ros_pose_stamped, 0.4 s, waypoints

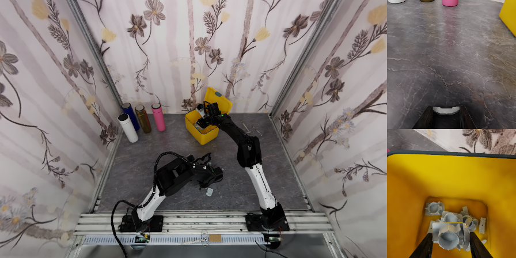R 596 4 91, 53 50 -69, 66 -75 -3, 45. L 306 80 13, 73 50 -46, 57 -82 1, 32. Camera -131 62 897, 63 -1 -77, -1 -100 1
right_pose: {position: {x: 0.5957, y: 0.0043, z: 0.0908}, orientation: {x: -0.861, y: -0.322, z: -0.364, w: 0.153}}
right_gripper: {position: 0.0445}
left_pose: {position: {x: 0.3057, y: 0.0798, z: 0.0126}, orientation: {x: -0.815, y: -0.258, z: -0.497, w: 0.150}}
left_gripper: {position: 0.0324}

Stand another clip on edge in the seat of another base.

right_pose: {position: {x: 0.5948, y: 0.0034, z: 0.0889}, orientation: {x: -0.863, y: -0.322, z: -0.359, w: 0.151}}
right_gripper: {position: 0.0538}
left_pose: {position: {x: 0.3057, y: 0.0801, z: 0.0116}, orientation: {x: -0.815, y: -0.258, z: -0.497, w: 0.150}}
left_gripper: {position: 0.0414}
